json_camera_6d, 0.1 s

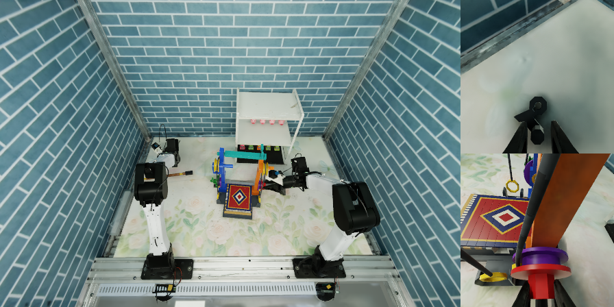R 170 153 918, -86 20 47, 9 -84 53, 24. L -377 47 1078, -56 11 82, 61 -62 50, 26. Camera 892, 0 -63 -78
{"right": {"position": [0.170, 0.153, 0.918], "rotation": [-0.505, -0.497, -0.705, 0.090, -0.843, 0.530], "gripper": 0.024}, "left": {"position": [-0.377, 0.047, 1.078], "rotation": [-0.563, -0.778, -0.278, 0.608, -0.618, 0.498], "gripper": 0.026}}

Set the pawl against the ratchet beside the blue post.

{"right": {"position": [0.170, 0.153, 0.918], "rotation": [-0.506, -0.499, -0.703, 0.090, -0.842, 0.532], "gripper": 0.000}, "left": {"position": [-0.377, 0.047, 1.078], "rotation": [-0.564, -0.778, -0.278, 0.608, -0.619, 0.497], "gripper": 0.000}}
